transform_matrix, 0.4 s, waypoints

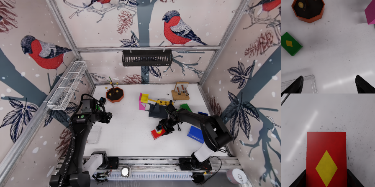R 211 -99 48, -18 53 -83, 89 45 9, 58. L 256 292 216, 55 -15 -82, -26 -97 0, 82. Camera -121 34 899, 64 2 -77, 1 -100 -2
right matrix: -0.418 0.890 -0.180 0.211 0.719 0.446 0.533 -0.099 0.555 0.094 -0.826 0.048; gripper: 0.058
left matrix: 0.797 -0.255 0.547 0.256 -0.209 -0.967 -0.146 0.292 0.566 0.002 -0.824 0.216; gripper: 0.082

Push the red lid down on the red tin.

right matrix: -0.396 0.890 -0.227 0.213 0.771 0.456 0.444 -0.099 0.499 0.001 -0.867 0.039; gripper: 0.047
left matrix: 0.798 -0.255 0.546 0.256 -0.209 -0.967 -0.147 0.292 0.565 0.003 -0.825 0.216; gripper: 0.083
